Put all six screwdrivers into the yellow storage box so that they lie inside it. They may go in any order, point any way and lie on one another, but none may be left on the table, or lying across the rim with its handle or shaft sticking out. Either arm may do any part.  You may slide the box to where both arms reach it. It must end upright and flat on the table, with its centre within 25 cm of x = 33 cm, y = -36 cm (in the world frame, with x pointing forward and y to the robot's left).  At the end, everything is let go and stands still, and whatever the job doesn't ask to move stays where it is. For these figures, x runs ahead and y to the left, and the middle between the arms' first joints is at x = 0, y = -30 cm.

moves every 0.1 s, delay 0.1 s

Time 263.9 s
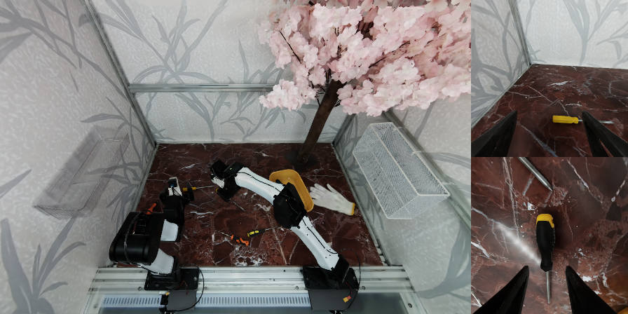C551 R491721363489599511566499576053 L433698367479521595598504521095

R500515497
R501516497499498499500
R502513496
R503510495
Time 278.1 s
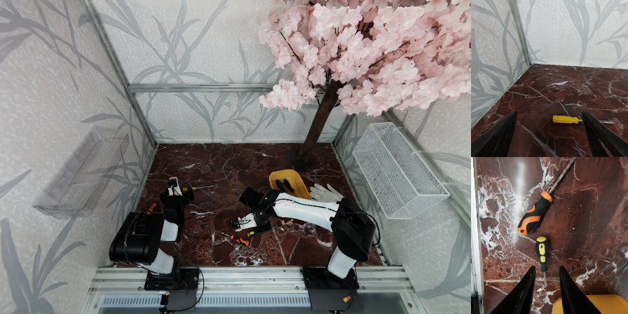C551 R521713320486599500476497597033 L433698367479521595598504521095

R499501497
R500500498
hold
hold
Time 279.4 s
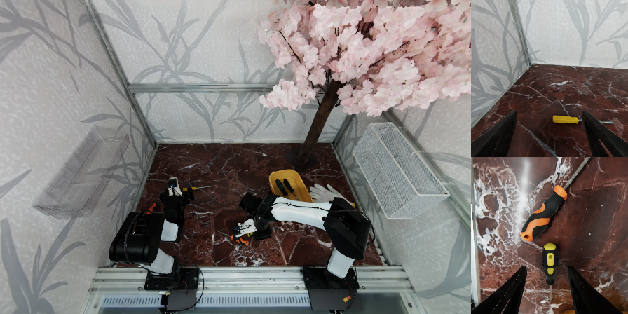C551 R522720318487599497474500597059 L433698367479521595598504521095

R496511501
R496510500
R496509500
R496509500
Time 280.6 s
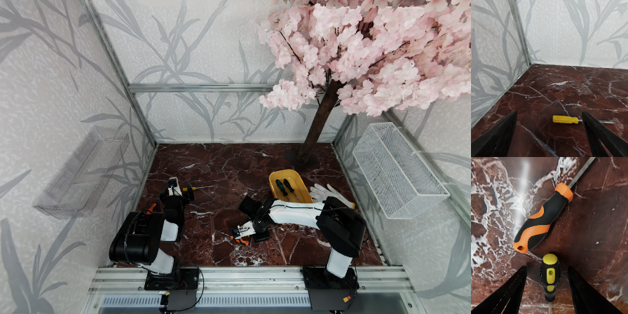C551 R521725317486599497473499596059 L433698367479521595598504521095

hold
hold
hold
R501500500500500501460 L495502497494500502471
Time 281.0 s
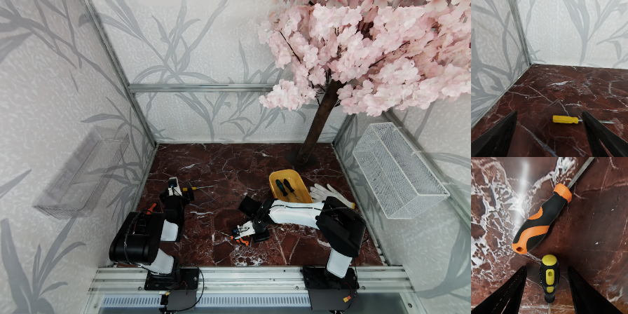C551 R521725317485599497474499596059 L433698367479521595598504521095

R501500499500500500460 L491504494488500504471
R500500500500500500460 L487505491484500506484
R500498500500500500475 L486507491481501507500
R500498500500500500475 L486516490477502508500
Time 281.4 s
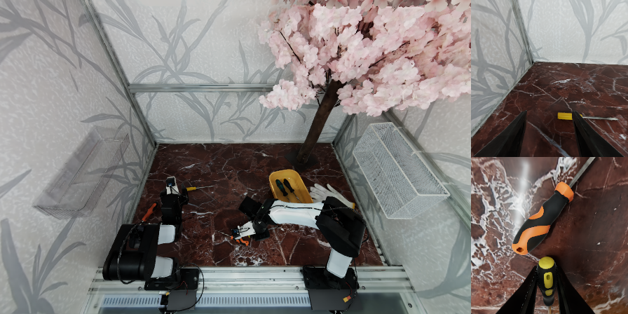C551 R521726317485599497474499596025 L429696365476528593597509522066

R500498501500500500475 L487521489474503508500
L487521487474504507500
L488518487474504507500
R503484505500503500490 L488515486476505507500
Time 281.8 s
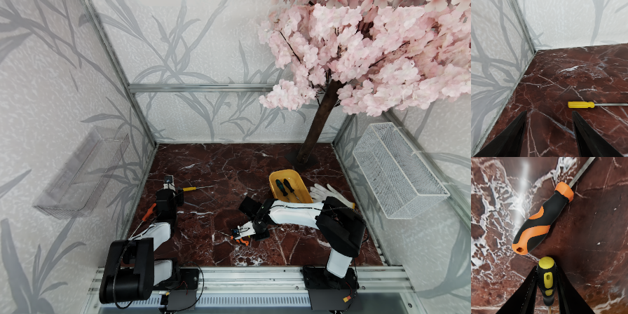C551 R521726317485599497474499596025 L424700362475546585596520518066

R506470509500507500490 L489513486477505506500
R504469510501508501490 L493511488482505505500
R506461517502513502490 L494509489483505504500
R511458521502518501490 L493506490483505504500
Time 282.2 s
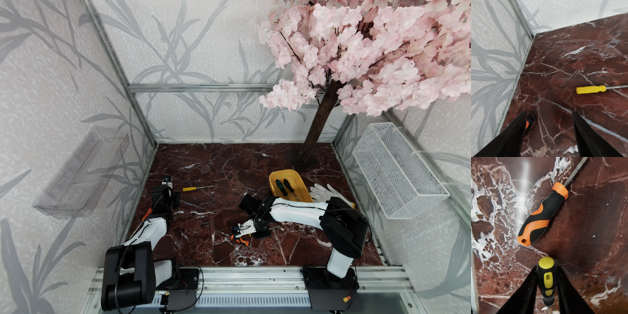C551 R522720318486599497479500598025 L421704359475560576596528510066

R512462520502518500490 L491503492486504504500
R515461522502520499490 L491502492486504504500
R518460523502521499490 L491507490484504504500
R518464523503519498490 L492507491485504503500
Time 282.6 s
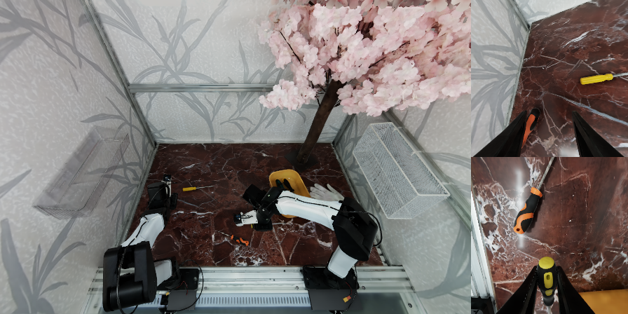C551 R525710323486599498497502600025 L418704357474568568595532504066

R521465527503520499490 L491507490484504503500
R523466529503521499490 L490507489483505503500
R521471527503519499490 L492506490485504503500
R524475531504520499490 L491506490484505503500
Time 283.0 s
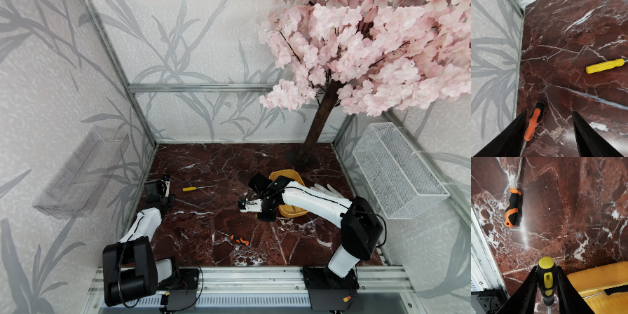C551 R531702331487599501517502598025 L414705355473576559593536496066

R526480533504521499490 L490507488482506503500
R522484527504517499490 L491505490485504502500
R523488532505518500490 L491505489485505502500
R524492535505519500490 L492506487483505502500
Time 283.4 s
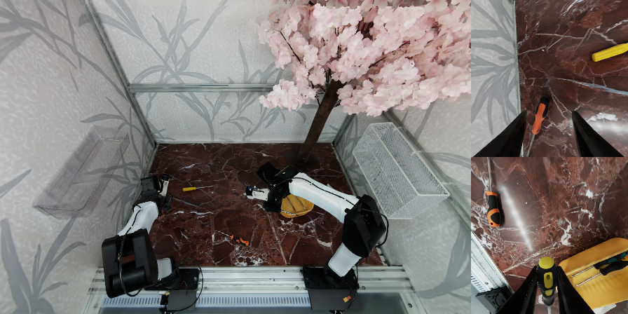C551 R537699339488599503535501594025 L412707353474583550592537488066

R522494534505517500490 L491506488485504502500
R524496539505519500490 L490505488484504502500
R524500541504520500490 L489505486483505502500
R520501538504518500490 L489504488484504502500
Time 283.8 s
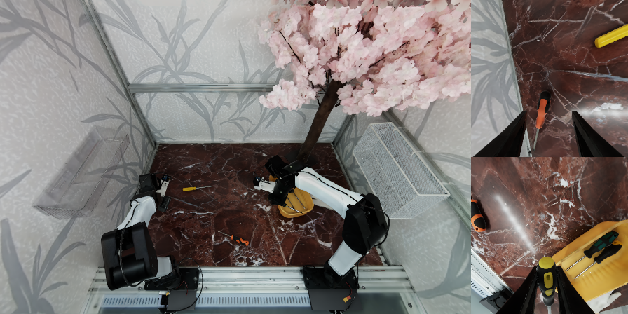C551 R545699347488599506551501586025 L409708351474588539591536479066

R522501541505519500490 L489504487484504502500
R520500540506519501490 L491505486484504502500
R520500539506518501490 L490505486484504501500
R515499531506514500490 L493503488487503501500
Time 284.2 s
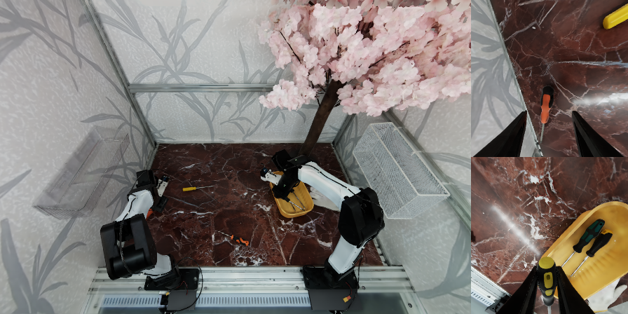C551 R551700356489599508566501575025 L406710349474592529589534471066

R513499528505511500490 L493503488489503501500
R511498526505510500490 L495502489490503501500
R511498526505510500490 L494502490490502500500
R512498524505510500490 L494501492491502500500
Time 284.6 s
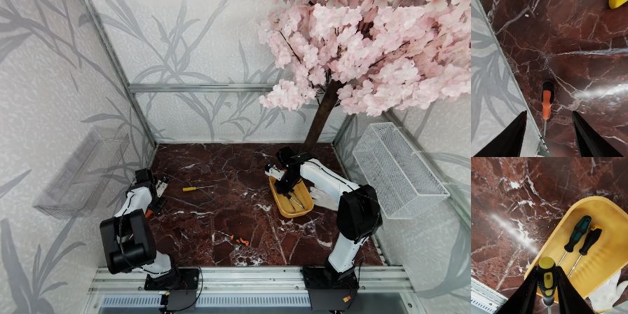C551 R554701360489599509573502568025 L405710348474594523588532465066

R511498522505508500490 L495501492492501500500
R510497521505507500490 L496501491492501500500
R509497521505507500490 L496501491492501500500
R509497521505507500490 L495501492493501500500
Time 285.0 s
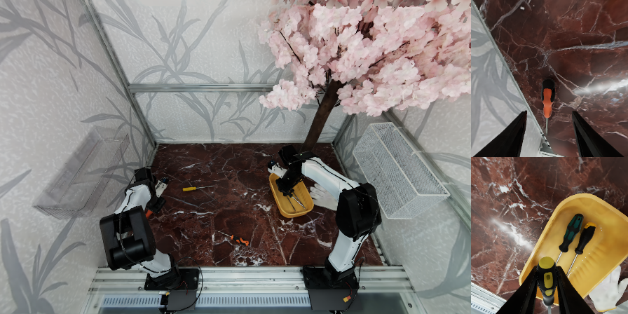C551 R557702363489599510577502563025 L404711347475595519587531463066

R509497521505506499490 L495501492493501501500
R507497518505505499490 L497500493494500500500
R506497516505504499490 L498500494495500500500
R505497514505503499490 L498499495496500500500
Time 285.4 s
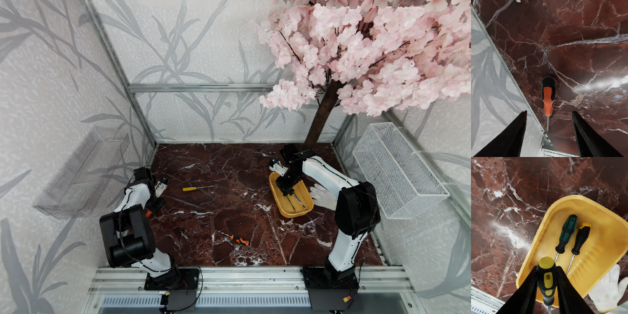C551 R557702365489599511580502561025 L403711346474595517587530461066

R505497513504502499490 L498500495496500500500
R506497513504502499490 L498500495497500500500
R506497513504502499490 L499500496
R505497511504502499490 L500500497
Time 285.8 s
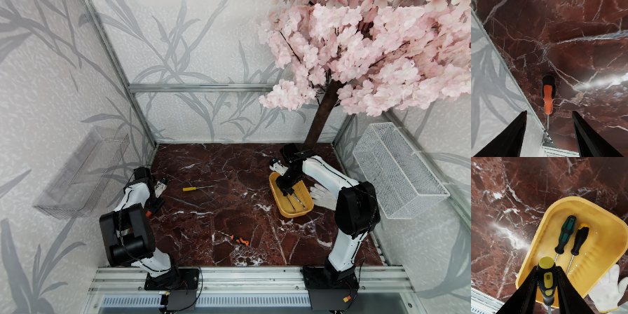C551 R558702366489599512580502560025 L403711345474596514587529460066

R503498508503501499490
R501499504
R500499502
hold
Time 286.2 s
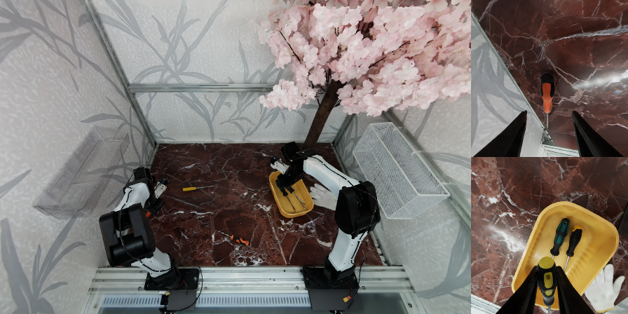C551 R559701368490598515581499559025 L403711345474596513587529460066

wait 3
R498513502499500501490 L496509503
R497524504498500503490 L493517504500501501500
R497531505497501503490 L491523505
R499526501497501503490 L495520502
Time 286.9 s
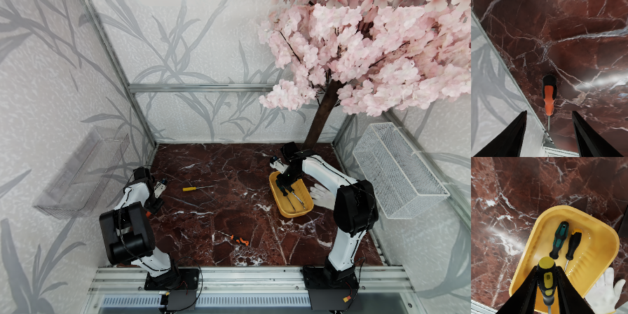C551 R558705371490598515581499558025 L401713347474595514587530460066

R497523498497500503490 L496519499
R496518498498500504490 L497517498500501501500
R495518498498500504490 L497519498
R496519497497500504490 L498519497
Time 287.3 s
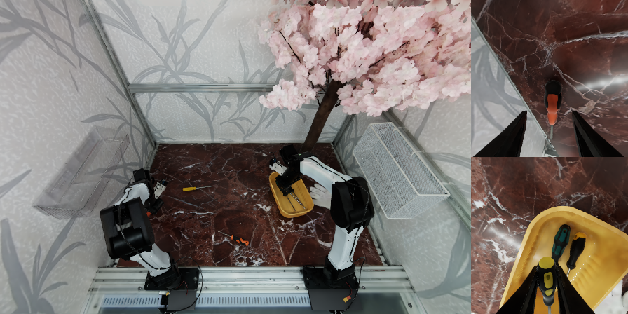C551 R558710372488598515582501558025 L400717348473595515586531460066

R497518496497500503490 L498517497
R497516495497500503490 L498515497
R497516495497500503490 L499514496
R497516494496500503490 L500515495
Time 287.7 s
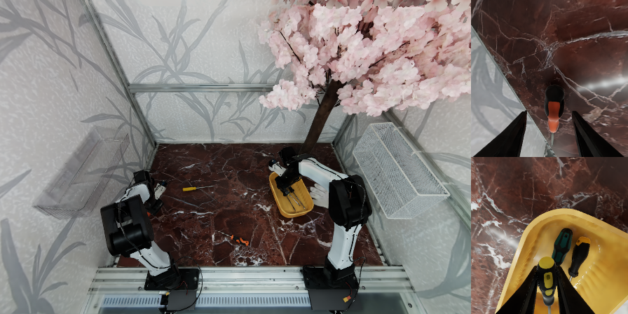C551 R558714373487598515582502558025 L398719349472595515586532460066

R498515494496500503490 L500515494
R498512493496500503490 L501513494
R499508492497500502490 L502511494
R498507492497499502490 L502509494
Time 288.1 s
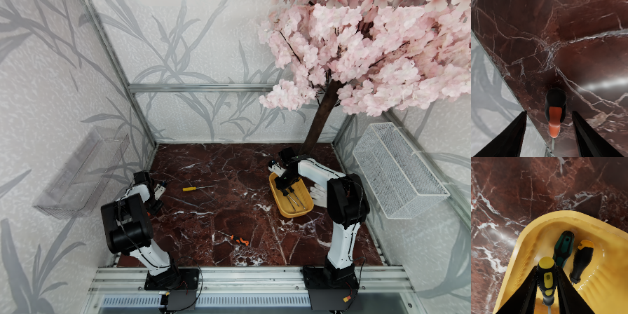C551 R557716374486598514582503557025 L398721349472595516586532460066

R499507491497499502490 L503509493
R499507491497499502490 L503509493
R499505492497499502490 L503508494
R499502496 L501505496
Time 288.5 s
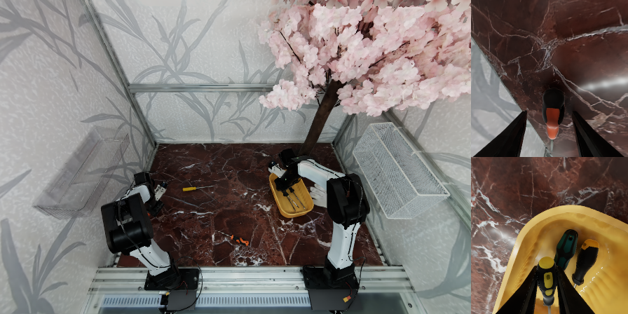C551 R557718372485598512582506557025 L398723347473595514586531459066

L500502499
hold
hold
hold
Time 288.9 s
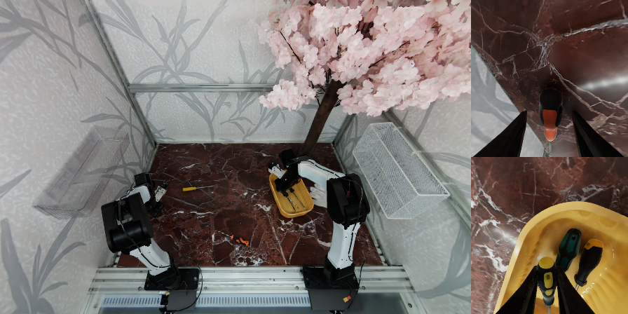C551 R557718372484598511582507557025 L398723347473595514586531459066

hold
R501500499500500499515 L501500499500500501460
R500500499500500499515 L501500500500500501460
R500500499500500499514 L501500500500500501460
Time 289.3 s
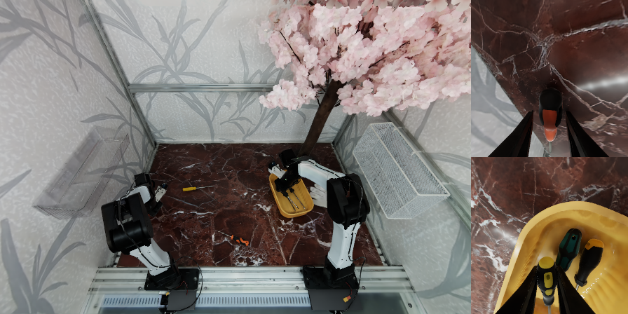C551 R557718372484598511582507557038 L398723347473595514586531459029

L500499501500500501472
L500499500500500501473
L499499500500500501473
L499499500500500500473
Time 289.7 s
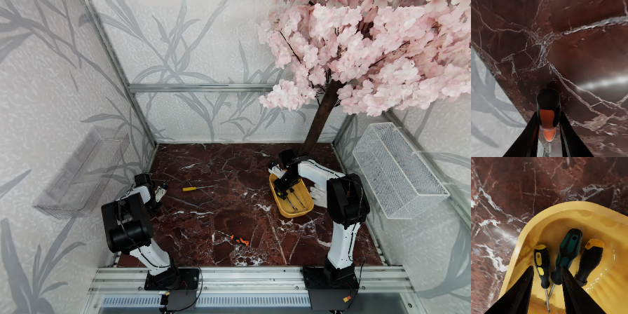C551 R557718372484598511582507557039 L398723347472595514586531459029

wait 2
R503494495500505500500
R504488489499510500500
R504487485499518501500
R502485486500524501500
R495487488500528502500
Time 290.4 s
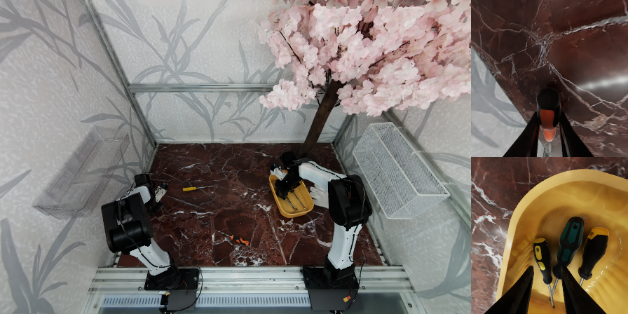C551 R559718367486599510588508546039 L398723347472595514586531459029

R488491491500529502500
R477493494500524502500
R468492496502518502500
R460490499503512502500
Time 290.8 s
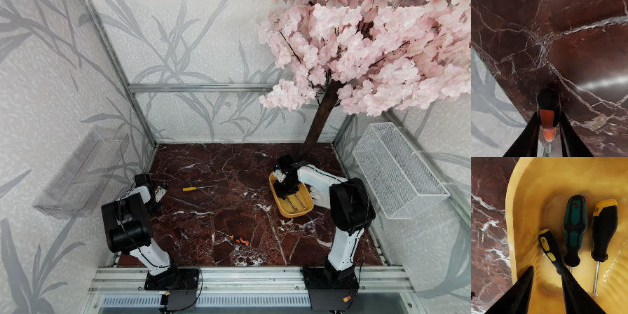C551 R555718362489599510597508525039 L398723347472595514586531459029

R453490501503507503500
R460490504503505503500
R459494505502504502500
R459499502500504501500
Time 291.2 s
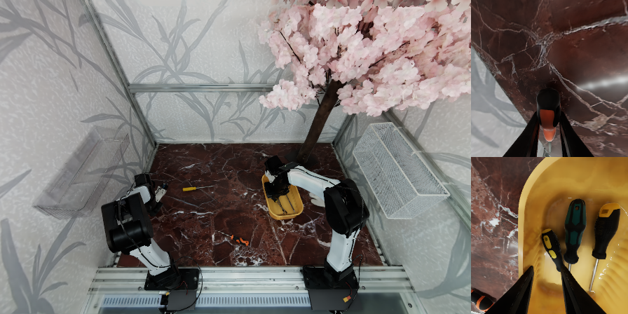C551 R543715362488598513597509521039 L398723347472595514586531459029

R462500501
R458499499
R456498498
R462497500
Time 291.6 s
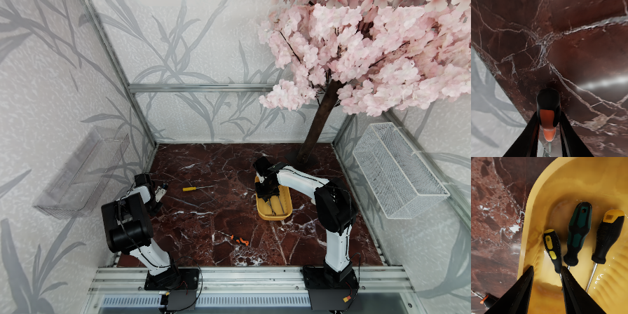C551 R531716361489599513598508520039 L398723347472595514586531459029

R459498499 L506488499
R458499497 L511476497
R464499499 L510473497
R463500498 L518468500
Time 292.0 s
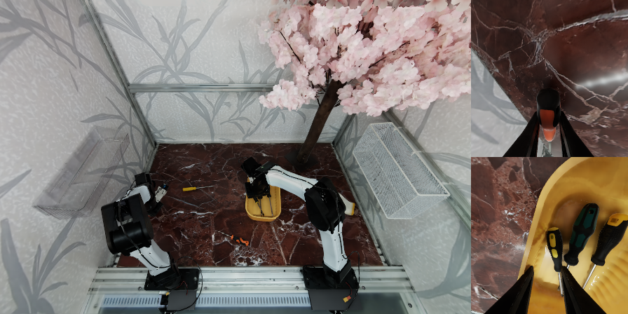C551 R519716361488598513598509520039 L400720345473596512586529457029

R463500497 L525468501502500501490
R465499499 L528472500
R460496497 L530471499499507501490
R457493496 L530471498496513501490
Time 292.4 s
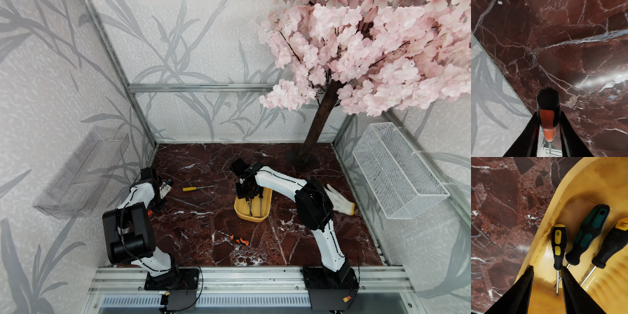C551 R509715360488598513598509520039 L409711346473595514583530454029

R465479497 L534470498495519501490
R476467496 L536470498494523501490
R498461499 L538473497493525501490
R514460502 L539476496493526501490
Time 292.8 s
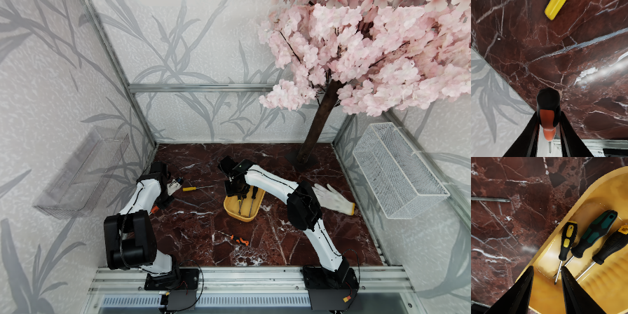C551 R498706361485598515597512520039 L420703347476596514571528435029

R531476506498501497500 L538481495493525501490
R542484510499501497500 L536485495494523501490
R541484513 L529488496496519500490
R539481515 L526490497497516500490
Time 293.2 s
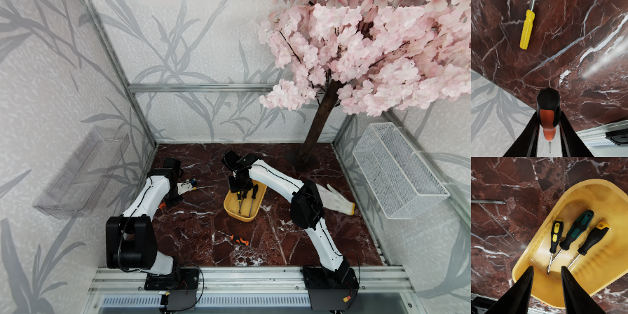C551 R509705363491599511598507517039 L432699347478597513551523417029

R534480517503498503500 L525491498498515500490
R536484517503497503500 L528492499498516500490
R527486515503497503500 L522493500499513499490
R528486516503497504500 L522495500499513499490
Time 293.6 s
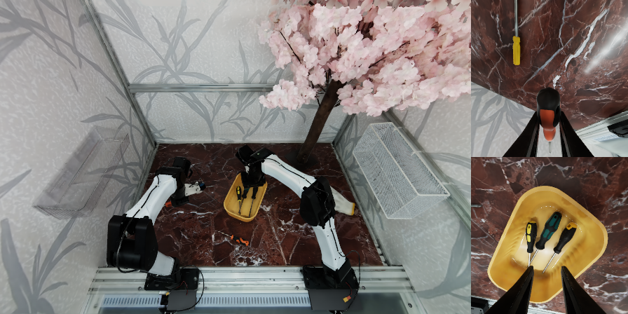C551 R522703368492599510599506516039 L440697346479597514537521409029

R528485517504497504500 L523496501498513499490
R533485518504497504500 L529497501498516499490
R527484516504497504500 L524498501498513499490
R528484517504497504500 L523501500497513500490
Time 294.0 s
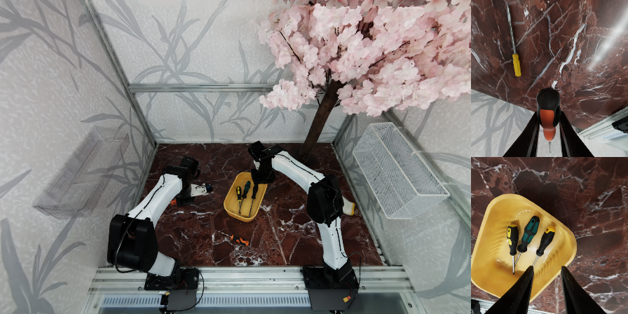C551 R534703372492599510599506516039 L447696346481597516523520405029

R529486517504496504500 L524502500496514500490
R534487517503496503500 L529502501496516500490
R528486515503497503500 L524501501497513499490
R529486516504497503500 L524501500497513499490
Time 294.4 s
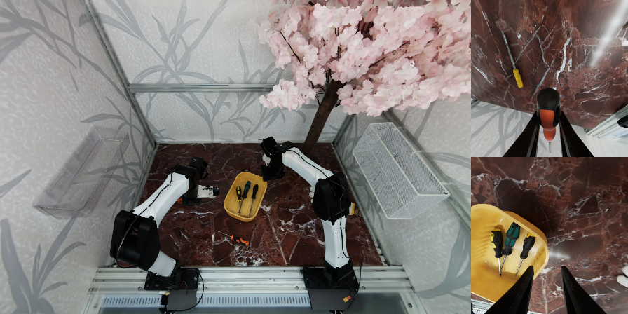C551 R545703378491599510598507516039 L454696346482597515509517402029

R529486515504497503500 L525501499497514499490
R533486517504497503500 L530502500497516499490
R525486513503497503500 L524502500497513499490
R527486514503497503500 L529502500496516499490
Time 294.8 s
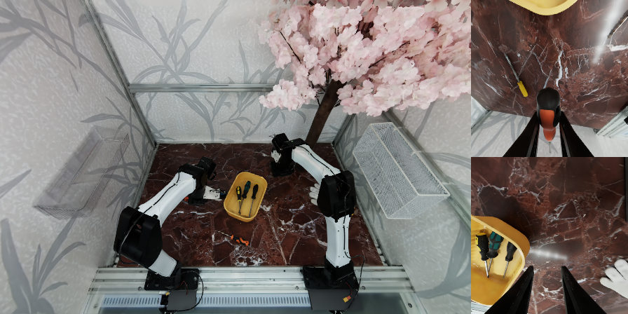C551 R556703382491599511599507516039 L462696346484597516494515401029

R527486516504496503500 L536501499496520500490
R517486513504496503500 L546502499496525500490
R508488509503497503500 L549502498495527499490
R499490504502497502500 L547503498495527500490
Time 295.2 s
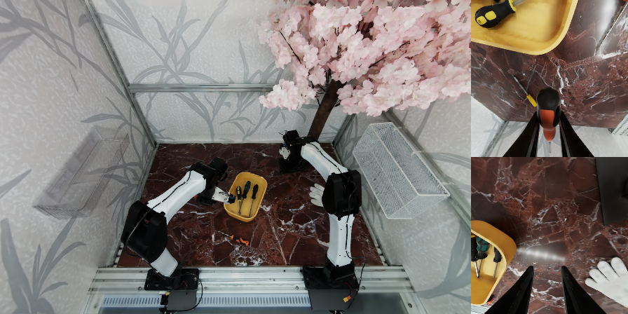C551 R564702386490599512598508516039 L474696347487598517471513405029

R495491503502497502500 L546502498495527500490
R494491503502498502500 L546503497496528500490
R494491503502498502500 L546503497496528500490
R495492502 L546503497496528501490
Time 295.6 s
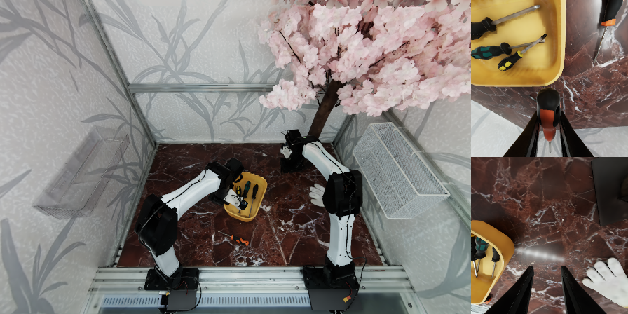C551 R564701386489599513598508518039 L488696347491598518446510417029

R496495501 L547503497496528501490
R497498499 L547503496496529501490
R498498499 L545504495496529501490
L530504495496521501490
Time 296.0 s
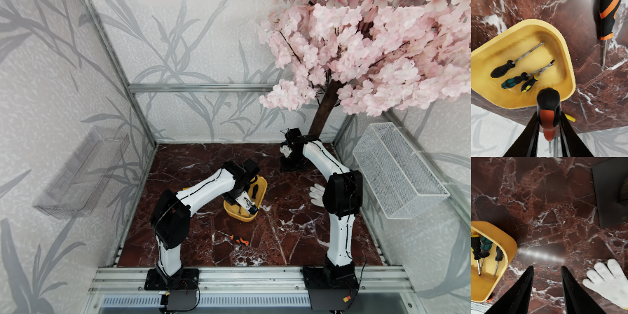C551 R563700386488598514598509519039 L504696347495598519424509435029

L527505495496519501490
L525505495497517502490
L528504496497518501490
L522505495497514501490
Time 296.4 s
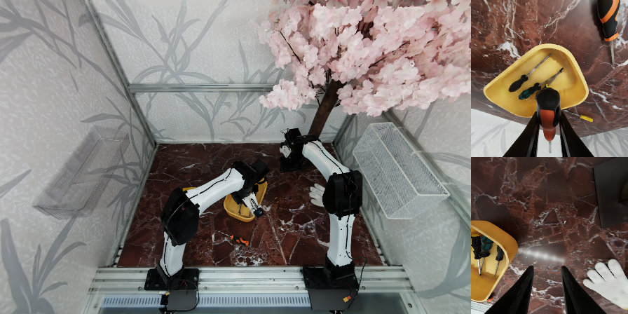C551 R563700386488598513598509519039 L512696347497598519414507450029

L517506495497512501490
L514507495497510501490
L515508495497510501490
L515508495497509500490
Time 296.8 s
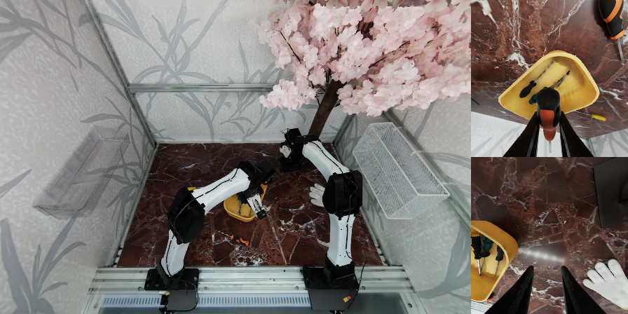C551 R563700386488598513598509519039 L516696347498598520409506459029

L514508495497508500490
L513507495497508500490
L514507496497508500490
L513507495497507500490
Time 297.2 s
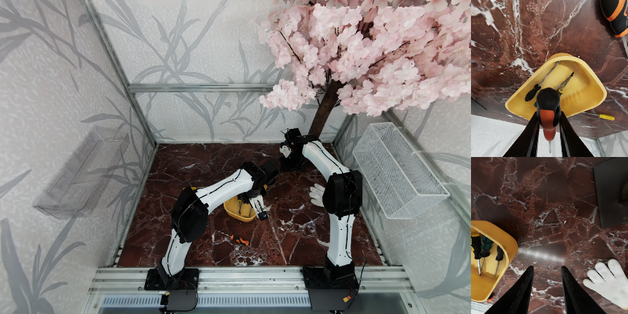C551 R563700386488598513598509519039 L519697347499598519406506466029

L510507495497505500490
L506506494497503500490
L505505495497502500490
L504505495497502500490
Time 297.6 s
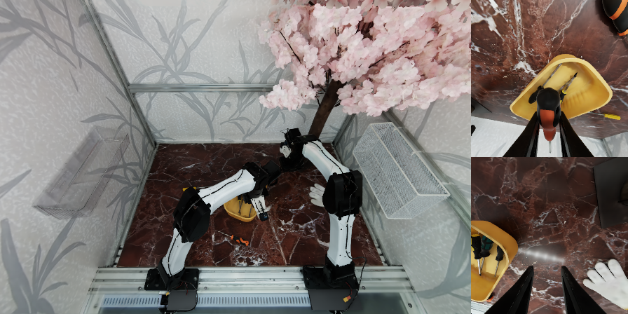C551 R563700386488598513598509519039 L521697347499598519405505469029

L504505495497502500490
L504506495497501500490
L504505496
L503503497
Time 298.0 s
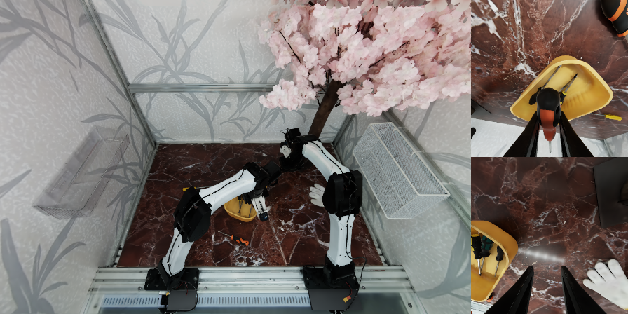C551 R563700386488598513598509519039 L521698346499598518405505470029

L501501498
hold
hold
hold
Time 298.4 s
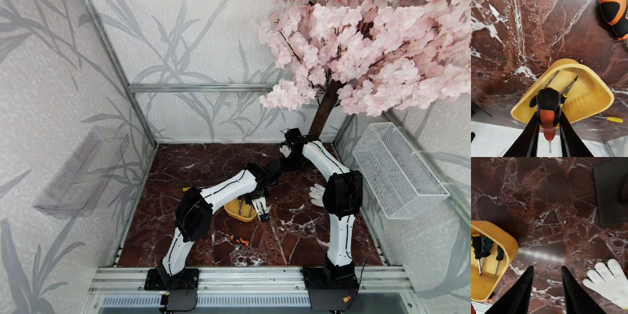C551 R563700386488598514598509519039 L522699346500599517405505470029

hold
L498499504500492498490
L497499507499484496490
L496498510498476494490
L496498511498473494490
L494499514498470494490
